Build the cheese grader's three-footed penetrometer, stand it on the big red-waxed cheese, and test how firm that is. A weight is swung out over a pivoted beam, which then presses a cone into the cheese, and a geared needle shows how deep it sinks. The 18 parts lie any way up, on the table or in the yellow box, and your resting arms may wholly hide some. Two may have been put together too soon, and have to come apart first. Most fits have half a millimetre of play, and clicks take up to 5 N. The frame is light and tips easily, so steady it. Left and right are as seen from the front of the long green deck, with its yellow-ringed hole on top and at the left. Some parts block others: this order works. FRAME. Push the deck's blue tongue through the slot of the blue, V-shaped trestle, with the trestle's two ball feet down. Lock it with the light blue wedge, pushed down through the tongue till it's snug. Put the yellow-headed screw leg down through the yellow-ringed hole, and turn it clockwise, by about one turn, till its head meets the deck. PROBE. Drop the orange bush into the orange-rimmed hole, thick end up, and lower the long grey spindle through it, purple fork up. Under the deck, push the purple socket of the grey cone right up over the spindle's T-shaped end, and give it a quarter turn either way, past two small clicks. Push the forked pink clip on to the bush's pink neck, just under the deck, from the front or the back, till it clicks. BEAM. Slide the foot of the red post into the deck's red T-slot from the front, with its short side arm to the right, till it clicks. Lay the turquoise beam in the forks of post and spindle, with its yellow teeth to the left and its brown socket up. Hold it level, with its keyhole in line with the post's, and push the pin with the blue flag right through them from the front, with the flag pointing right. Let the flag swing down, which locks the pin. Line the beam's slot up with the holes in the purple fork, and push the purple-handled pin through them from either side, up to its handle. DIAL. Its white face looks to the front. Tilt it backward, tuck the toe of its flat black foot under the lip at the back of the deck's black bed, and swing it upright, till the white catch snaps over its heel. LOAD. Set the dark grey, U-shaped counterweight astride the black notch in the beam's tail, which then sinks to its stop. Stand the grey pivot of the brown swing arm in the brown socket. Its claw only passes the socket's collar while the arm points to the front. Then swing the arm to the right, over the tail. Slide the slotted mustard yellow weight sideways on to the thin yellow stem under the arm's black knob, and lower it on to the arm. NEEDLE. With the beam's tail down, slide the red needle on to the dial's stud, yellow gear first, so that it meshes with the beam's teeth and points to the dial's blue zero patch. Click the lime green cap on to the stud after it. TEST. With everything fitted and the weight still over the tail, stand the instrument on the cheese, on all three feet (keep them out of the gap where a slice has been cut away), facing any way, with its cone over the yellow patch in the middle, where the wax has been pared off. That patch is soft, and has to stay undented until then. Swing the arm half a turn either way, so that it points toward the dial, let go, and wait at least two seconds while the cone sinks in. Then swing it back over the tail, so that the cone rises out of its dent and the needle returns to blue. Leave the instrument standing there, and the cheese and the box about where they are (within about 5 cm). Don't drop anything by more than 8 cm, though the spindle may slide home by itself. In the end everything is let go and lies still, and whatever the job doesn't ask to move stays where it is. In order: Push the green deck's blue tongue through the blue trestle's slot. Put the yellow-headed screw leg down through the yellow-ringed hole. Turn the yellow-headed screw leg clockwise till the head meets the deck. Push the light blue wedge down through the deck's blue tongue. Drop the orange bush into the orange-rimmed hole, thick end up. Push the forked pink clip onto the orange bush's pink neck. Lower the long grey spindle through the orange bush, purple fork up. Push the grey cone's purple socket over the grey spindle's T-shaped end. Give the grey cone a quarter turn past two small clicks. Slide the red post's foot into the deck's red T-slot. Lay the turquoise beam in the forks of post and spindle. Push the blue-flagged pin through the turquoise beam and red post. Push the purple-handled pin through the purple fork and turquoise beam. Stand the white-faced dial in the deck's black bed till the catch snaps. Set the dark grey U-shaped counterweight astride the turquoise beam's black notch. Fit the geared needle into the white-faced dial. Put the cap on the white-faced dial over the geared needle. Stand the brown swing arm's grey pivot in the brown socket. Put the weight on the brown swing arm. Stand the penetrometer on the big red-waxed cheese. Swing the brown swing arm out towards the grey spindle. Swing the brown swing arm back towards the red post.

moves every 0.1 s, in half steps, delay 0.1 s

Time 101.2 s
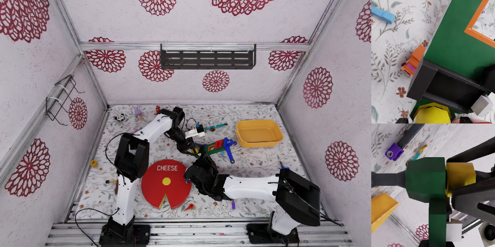C551 R525687358508529595435429527012 L513695363565570472513454412043

L501496502394386543500
L503492507394386543500
L504490507396384542500
L504490509396384542500
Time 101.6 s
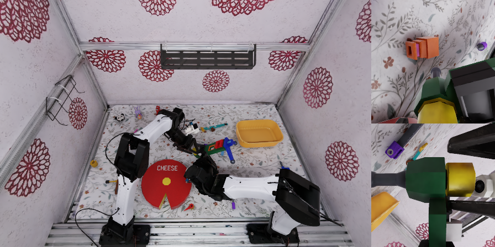C551 R525687358509528595434430527012 L512696362565571471562429466043

L504490509396384542500
L504490509396384542500
L504490509395384544500
L504490509395384544500
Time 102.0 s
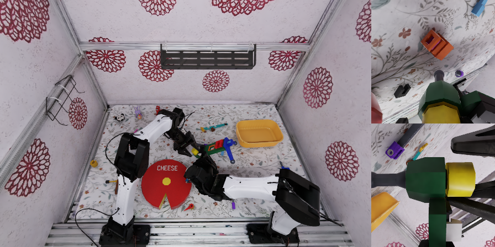C551 R525687358509529595434430527012 L513696362565570471575447539043

L502490509394384543500
L502490509394384543500
L502490509425414532500
L502492509454446520500
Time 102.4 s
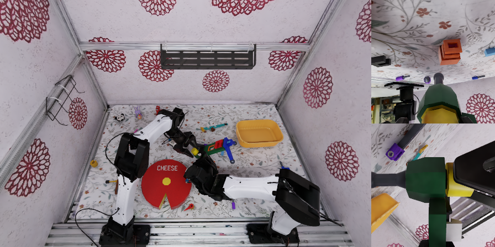C551 R525688358508529595434430527012 L513696362565570471546495589043

L502492509479472510500
L502492509491484504500
L502492509498492501500
L502492509
